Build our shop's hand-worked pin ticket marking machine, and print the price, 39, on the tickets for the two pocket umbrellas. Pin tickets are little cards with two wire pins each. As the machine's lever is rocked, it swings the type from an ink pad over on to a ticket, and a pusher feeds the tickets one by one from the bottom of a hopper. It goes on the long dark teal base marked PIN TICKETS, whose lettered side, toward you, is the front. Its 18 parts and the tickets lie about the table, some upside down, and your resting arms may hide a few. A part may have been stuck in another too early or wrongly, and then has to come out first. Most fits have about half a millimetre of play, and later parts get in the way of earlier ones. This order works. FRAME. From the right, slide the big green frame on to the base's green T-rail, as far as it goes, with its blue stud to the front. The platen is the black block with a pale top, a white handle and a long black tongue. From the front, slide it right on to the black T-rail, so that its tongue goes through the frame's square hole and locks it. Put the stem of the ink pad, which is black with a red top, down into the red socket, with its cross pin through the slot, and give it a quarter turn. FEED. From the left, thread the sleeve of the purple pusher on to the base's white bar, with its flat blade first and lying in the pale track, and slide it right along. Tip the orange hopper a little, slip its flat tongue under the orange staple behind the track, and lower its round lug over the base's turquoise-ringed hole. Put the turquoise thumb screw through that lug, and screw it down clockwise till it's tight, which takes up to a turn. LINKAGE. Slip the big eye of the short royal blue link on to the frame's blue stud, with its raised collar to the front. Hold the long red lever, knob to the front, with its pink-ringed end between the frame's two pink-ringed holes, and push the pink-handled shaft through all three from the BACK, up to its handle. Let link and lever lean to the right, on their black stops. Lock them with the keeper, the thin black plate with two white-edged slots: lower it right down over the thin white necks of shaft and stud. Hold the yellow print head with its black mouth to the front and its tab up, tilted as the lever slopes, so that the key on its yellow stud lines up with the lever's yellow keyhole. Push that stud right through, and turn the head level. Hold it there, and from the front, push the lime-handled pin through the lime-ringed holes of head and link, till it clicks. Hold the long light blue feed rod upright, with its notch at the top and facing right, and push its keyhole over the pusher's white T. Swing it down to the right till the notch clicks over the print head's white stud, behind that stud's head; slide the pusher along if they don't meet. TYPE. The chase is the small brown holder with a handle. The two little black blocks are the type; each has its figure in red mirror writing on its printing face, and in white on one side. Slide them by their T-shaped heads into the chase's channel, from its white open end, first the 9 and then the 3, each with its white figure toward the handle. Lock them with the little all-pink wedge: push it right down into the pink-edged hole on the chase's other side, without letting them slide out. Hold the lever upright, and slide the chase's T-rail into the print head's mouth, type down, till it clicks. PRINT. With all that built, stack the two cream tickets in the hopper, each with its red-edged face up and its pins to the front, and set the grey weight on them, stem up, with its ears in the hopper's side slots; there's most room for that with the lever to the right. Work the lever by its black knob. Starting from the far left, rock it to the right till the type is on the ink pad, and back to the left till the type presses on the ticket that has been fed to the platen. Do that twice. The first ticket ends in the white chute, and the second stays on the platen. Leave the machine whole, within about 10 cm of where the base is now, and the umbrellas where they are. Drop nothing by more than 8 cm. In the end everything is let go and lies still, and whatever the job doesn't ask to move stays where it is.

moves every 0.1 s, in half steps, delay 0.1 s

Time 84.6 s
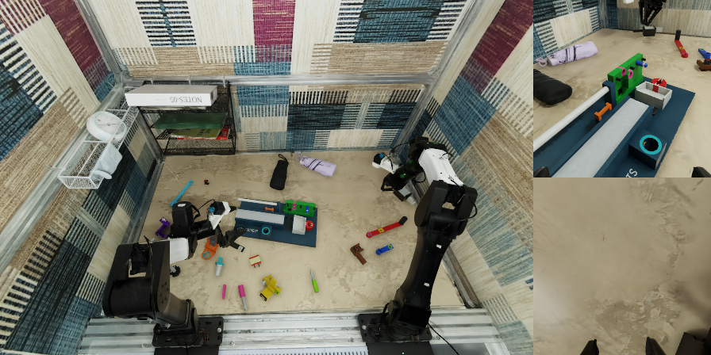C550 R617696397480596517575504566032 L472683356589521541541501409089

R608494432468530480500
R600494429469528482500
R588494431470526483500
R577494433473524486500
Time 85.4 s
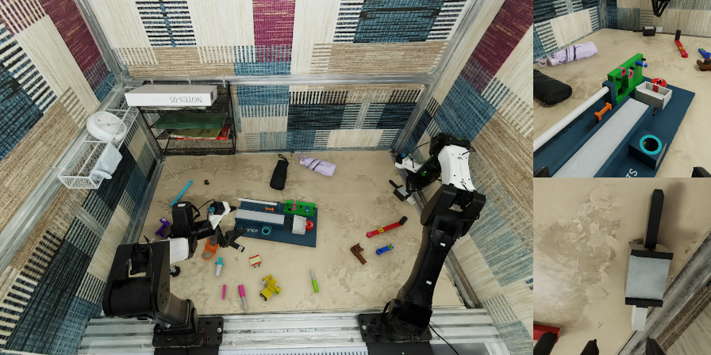C550 R636692391496600508586499551032 L472683356589521541541501409089

R542500451482514494500
R540502451483512496500
R536502456485512497500
R536502456485512497500
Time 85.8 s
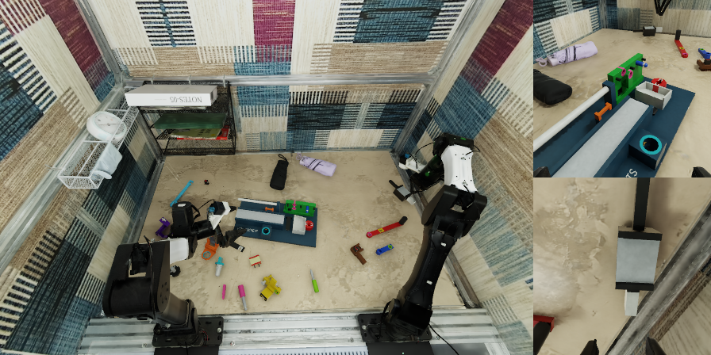C550 R639692389499600506587498549032 L472683356589521541541501409089

R536500456486512496500
R533502456486510496500
R529502457486510499500
R525502458486510499500
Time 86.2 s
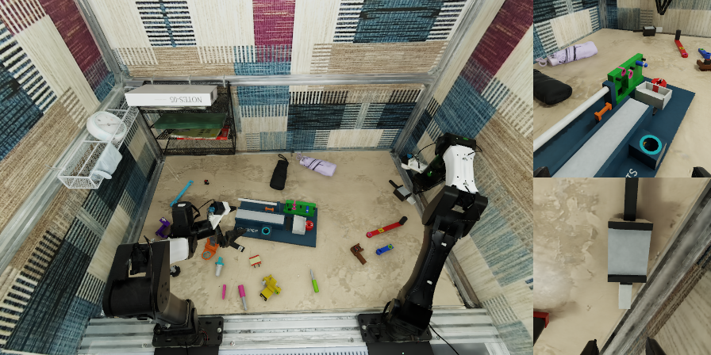C550 R641691389500600505588497548032 L472683356589521541541501409089

R523502459487508500500
R522504461487508500500
R523504462487508500500
R520504468489508499500
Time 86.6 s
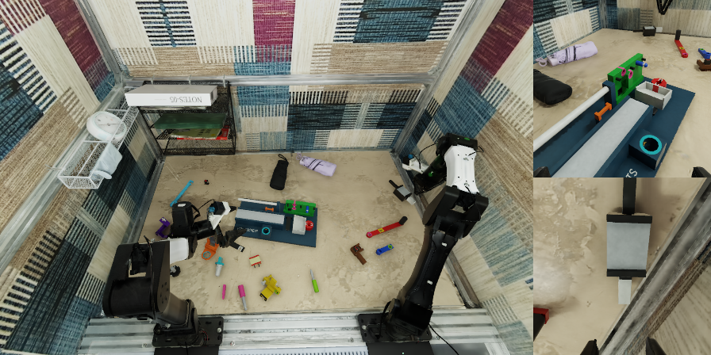C550 R643691386501600503589498546032 L472683356589521541541501409089

R510502478492504499500
R502502490
R497502497
hold
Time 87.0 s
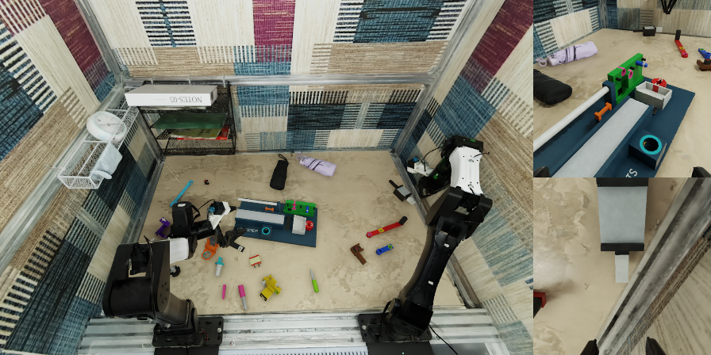C550 R645691383501600499590500544032 L472683356589521541541501409089

hold
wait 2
R497514515503500500500
R496528527
R490544535504498499500
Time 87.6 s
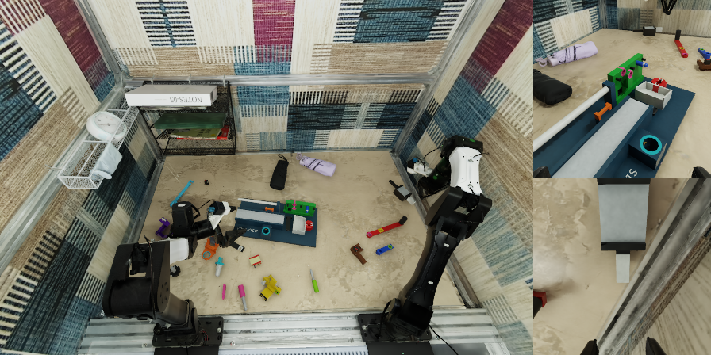C550 R645693383501600498590500544032 L472683356589521541541501409089

R485550541
R484546537506498498500
R490542532506498498500
R494544521
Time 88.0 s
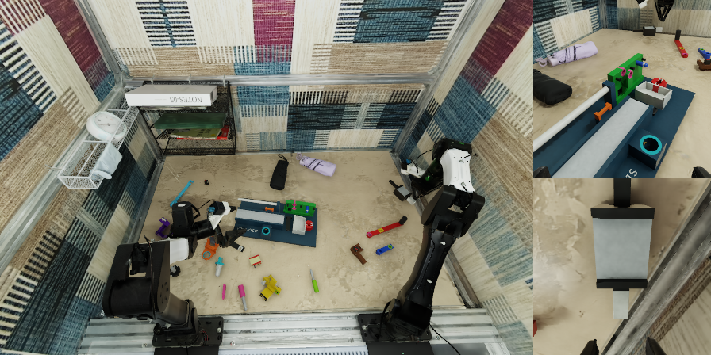C550 R643700388501600499589499545032 L472683356589521541541501409089

R500542516
R499534511
R498528510
R498524507
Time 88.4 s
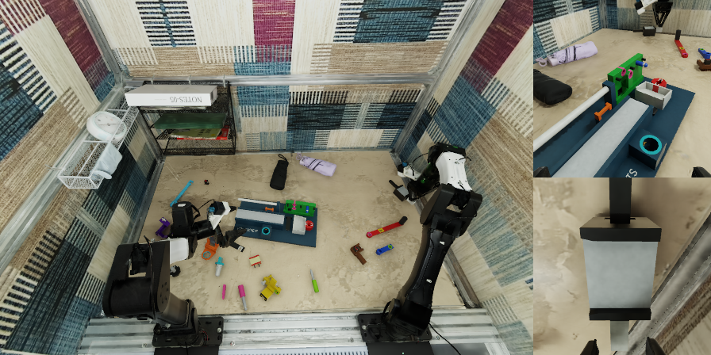C550 R643705389501600500589499545032 L472683356589521541541501409089

R497522505
R497516505503500500500
R495516504
R494516502501500502500
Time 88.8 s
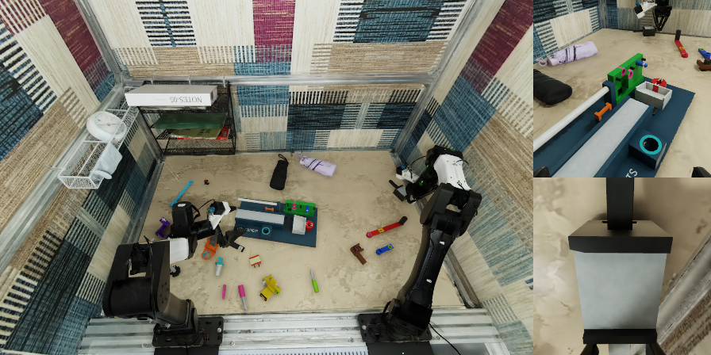C550 R643709389501600499589499545032 L472683356589521541541501409089

R494512502
R497504505
R495502504
R495502504
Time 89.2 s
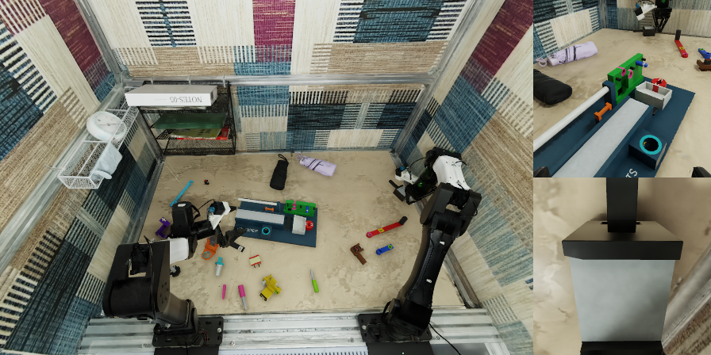C550 R643710389501600499589499545032 L472683356589521541541501409089

R494502502
R494502502501500502495
R494502502501500502495
R495500504501500502490
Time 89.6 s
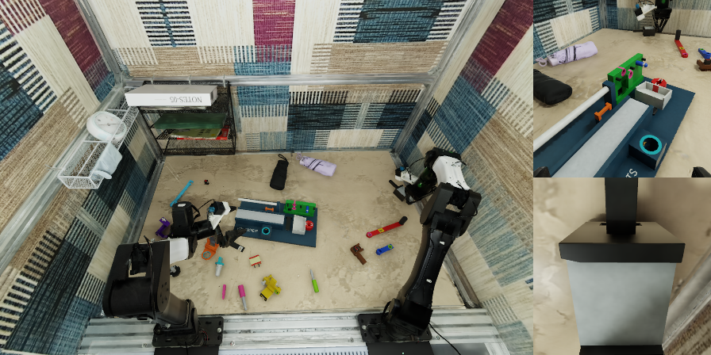C550 R643710389501600499589499545028 L472683356589521541541501409089

R495498504501498502490
R496498501501498502490
R497498500500500500493
hold
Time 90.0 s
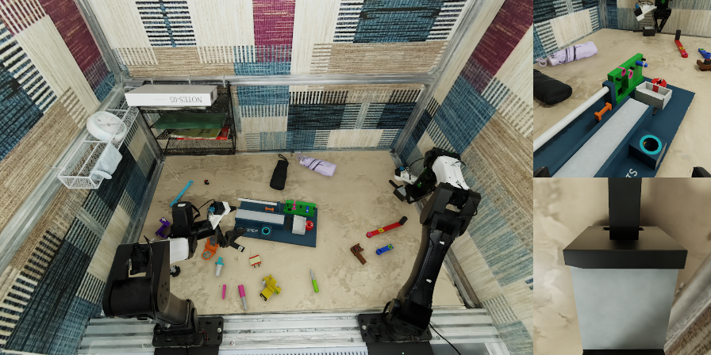C550 R642711389501600499589500545014 L472683356589521541541501409089

R501496502
R500496500
R500496500
R500496500
R500496500
R501496502
hold
R500496500
R501496502
R500496500500500500495
R501496502500500500495
R501496502500498500494
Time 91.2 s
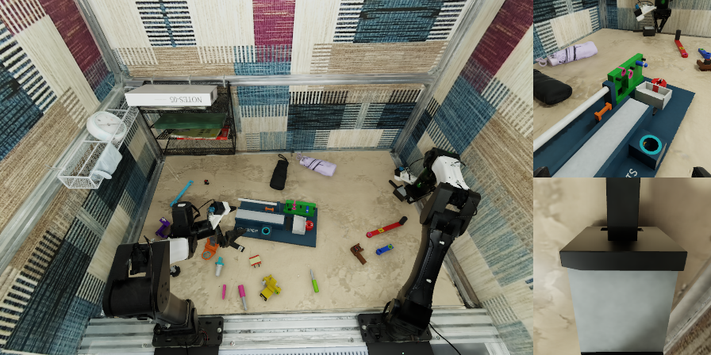C550 R642711389500600499589500545012 L472683356589521541541501409089

R501496502502500499495
R503498503502500499495
R504500505502500499505
R504500505
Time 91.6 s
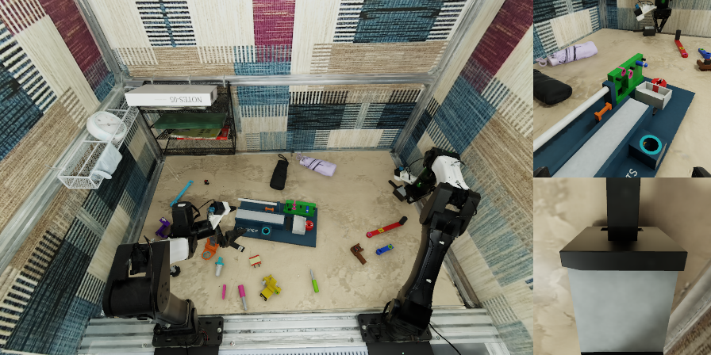C550 R641710389500600499589500545012 L472683356589521541541501409089

R503500503
hold
hold
hold
R502482499
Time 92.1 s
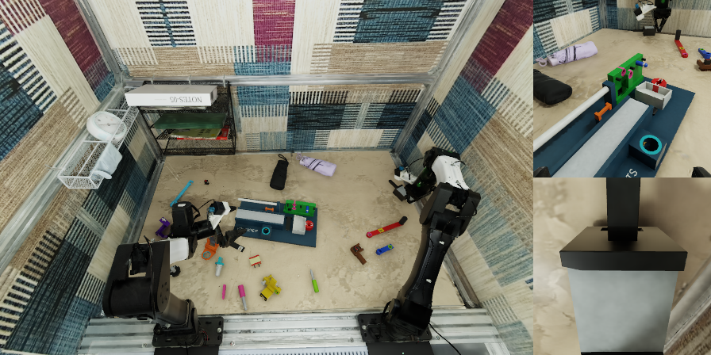C550 R642710389501600499589500545012 L472683356589521541541501409089

R499462496498500501500
R500442500503500500500
R503430503506502498500
R500422503512504495500
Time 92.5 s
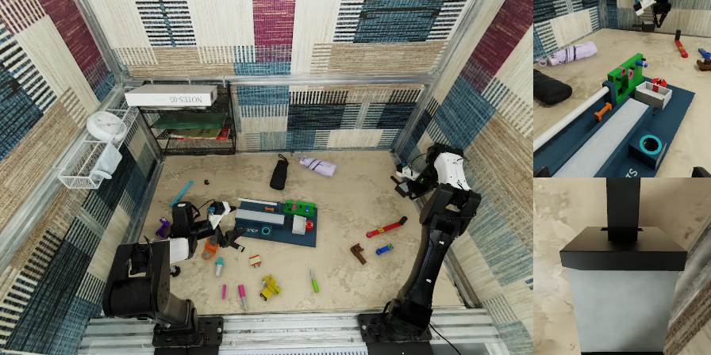C550 R643704391502600502589497545012 L472683356589521541541501409089

R497406503516508494500
R463390515523512493500
R428370529528516492500
R403384534525514495500
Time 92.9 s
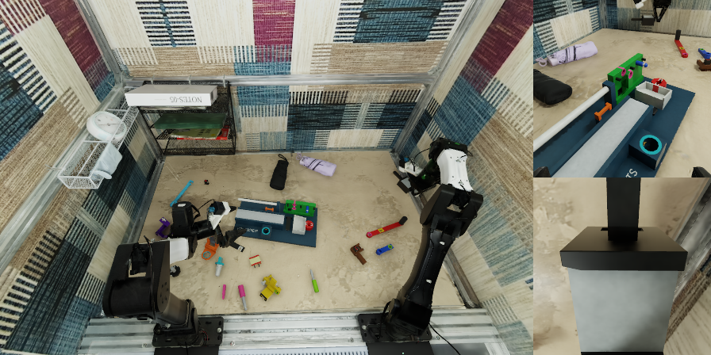C550 R640695392505600507591493541012 L472683356589521541541501409089

R395416531520514499500
R403454519511516504500
R444476502505516506500
R447478503507518505500
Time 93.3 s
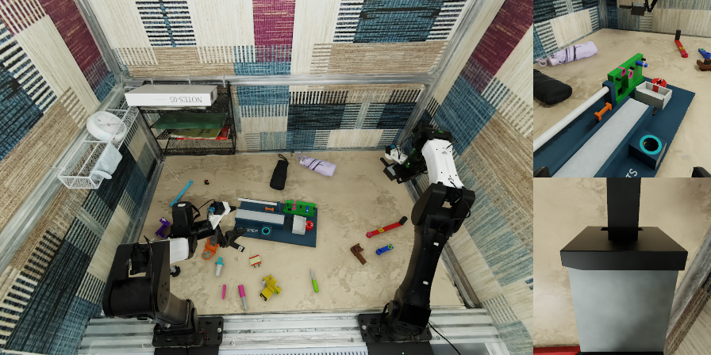C550 R621687398505599512592491539012 L472683356589521541541501409089

R442472502508518504500
R423470505510518505500
R435462510513512502500
R431458511514512504500
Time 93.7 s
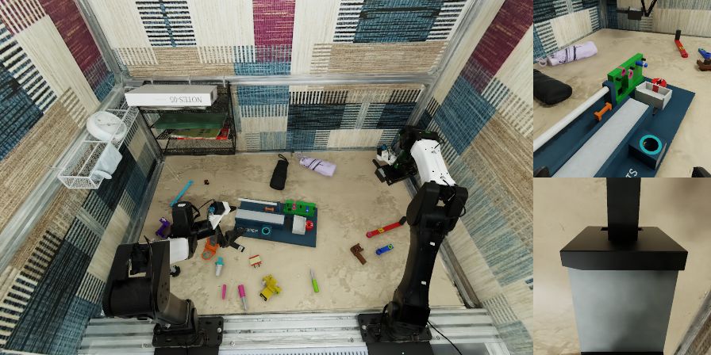C550 R611689398503599510594494533012 L472683356589521541541501409089

R433458507514514504500
R424460504512518505500
R443462501511514504500
R435464500511514504500
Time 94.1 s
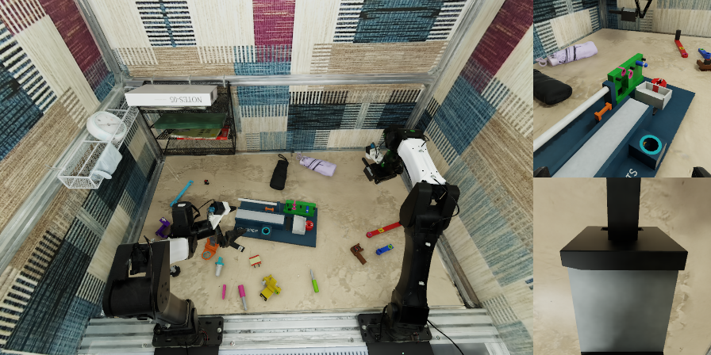C550 R600688398502599511596495529012 L472683356589521541541501409089

R432464497512516505500
R424464494512518505500
R441462498512514505500
R438462498514514504500
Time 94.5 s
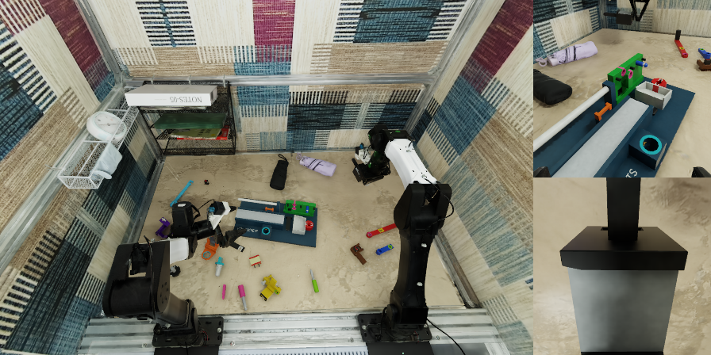C550 R588688397500599510597497525012 L472683356589521541541501409089

R437464493512516505500
R426466487511516507500
R443464491512514505500
R438464489512514505500
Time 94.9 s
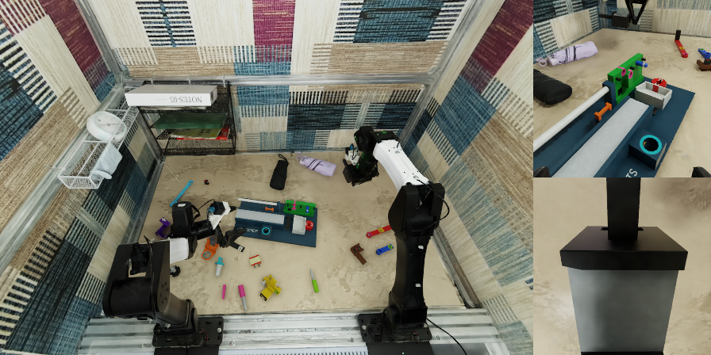C550 R577688395499599510598499521012 L472683356589521541541501409089

R437464485511516507500
R426466481511518507500
R443466485511514507500
R440466482511514507500
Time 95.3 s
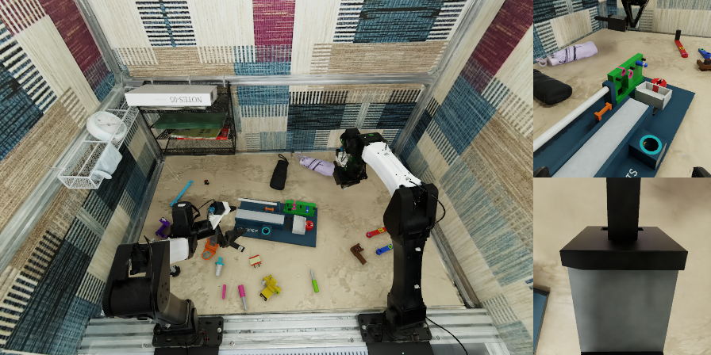C550 R566687391498599510599500516012 L472683356589521541541501409089

R442466478511516507500
R431468472511518507500
R446468480511514507500
R441468477511514507500
